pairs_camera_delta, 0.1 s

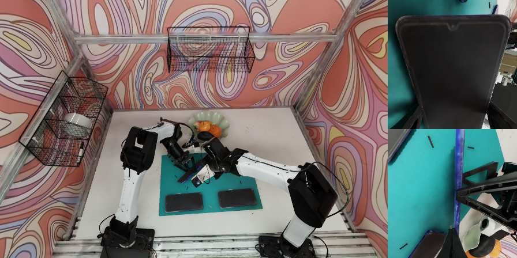R 51 169 878, -36 26 90, -64 -77 -3, 1. L -17 193 925, 58 81 12, 44 -18 -88, 76. Camera 888, -1 -62 -78

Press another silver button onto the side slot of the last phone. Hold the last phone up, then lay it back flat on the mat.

R: position x=-8 y=-6 z=-5 rotation rx=+1.1 ry=-2.0 rz=+0.1 grip=-1 | L: position x=+2 y=+0 z=-4 rotation rx=-2.0 ry=+0.7 rz=-2.3 grip=-18
